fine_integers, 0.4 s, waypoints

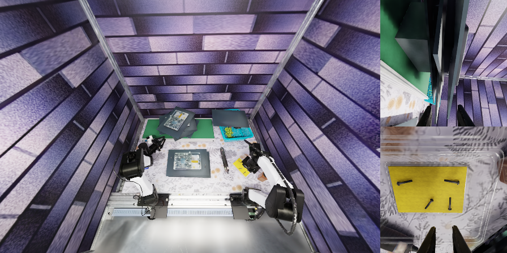R 183 -347 83, 6 -8 -100, -80 -60 0, 21. L 401 273 141, 80 -60 -7, 8 0 100, 30. Camera -99 47 920, 63 1 -78, 0 -100 -2
18325,-34747,8301,27720,-13751,1338,2106,40070,27330,14115,14830,7918,6693,3037

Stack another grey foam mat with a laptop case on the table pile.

18325,-34747,8301,27720,-13751,1338,2174,40537,27248,15821,14512,7377,7096,3122
